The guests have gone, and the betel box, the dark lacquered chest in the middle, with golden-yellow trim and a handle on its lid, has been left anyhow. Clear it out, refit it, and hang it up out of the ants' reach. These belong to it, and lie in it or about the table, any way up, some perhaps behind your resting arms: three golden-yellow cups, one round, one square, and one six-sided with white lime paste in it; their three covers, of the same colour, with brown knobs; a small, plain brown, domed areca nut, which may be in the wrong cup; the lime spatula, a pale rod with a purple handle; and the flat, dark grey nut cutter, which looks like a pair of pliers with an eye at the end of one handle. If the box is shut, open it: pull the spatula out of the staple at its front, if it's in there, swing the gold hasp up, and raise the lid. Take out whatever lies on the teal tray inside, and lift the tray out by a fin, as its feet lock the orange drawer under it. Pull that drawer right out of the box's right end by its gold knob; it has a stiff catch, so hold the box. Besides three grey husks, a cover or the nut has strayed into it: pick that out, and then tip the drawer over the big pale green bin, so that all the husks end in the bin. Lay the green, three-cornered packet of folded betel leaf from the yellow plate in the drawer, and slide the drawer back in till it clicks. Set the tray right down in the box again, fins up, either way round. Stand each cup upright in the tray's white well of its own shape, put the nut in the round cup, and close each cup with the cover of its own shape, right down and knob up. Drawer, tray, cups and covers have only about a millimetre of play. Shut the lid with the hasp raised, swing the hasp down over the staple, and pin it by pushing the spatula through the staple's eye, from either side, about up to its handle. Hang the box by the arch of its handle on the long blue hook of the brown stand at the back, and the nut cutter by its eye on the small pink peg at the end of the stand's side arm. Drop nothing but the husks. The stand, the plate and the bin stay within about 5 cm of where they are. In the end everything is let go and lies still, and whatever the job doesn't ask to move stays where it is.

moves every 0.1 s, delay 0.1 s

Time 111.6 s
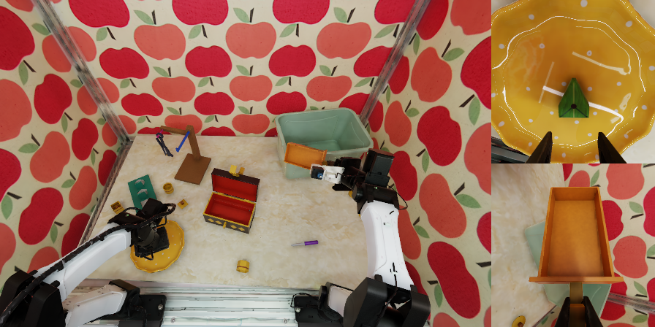C553 R567655369473551582514418556014 L422710317494599510593502538042

R486491491500495507490 L498497506505498501500
R486491491500495506490 L498497506505499501500
R486491492500495506490 L498497506505499501500
R487492492500495506490 L498497505504499501500
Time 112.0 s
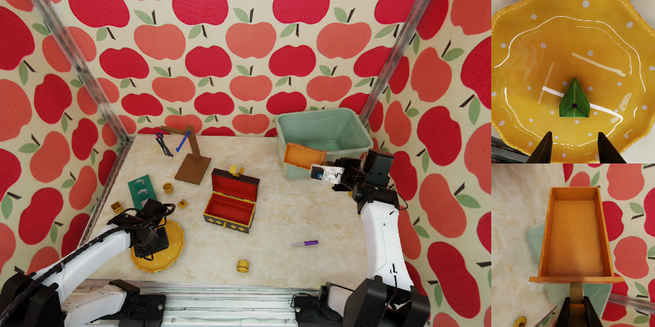C553 R566655368472551581515419556014 L421709318494599512592501538042

R489492493500496505490 L499498504503499500500
R492494496500497504490 L500500502
R495496498500498502490
R498497500
